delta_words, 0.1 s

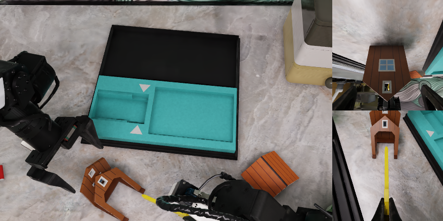R 39 633 146, -63 72 31, 43 -1 90, 6. L -161 631 242, 55 79 -27, 44 0 90, 92. Camera 731, -1 87 50, 100 1 0

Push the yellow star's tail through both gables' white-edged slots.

R right 0 close 6 L right 8 down 4 near 7 tipnear 1 cw 1 tipright 3 open 1
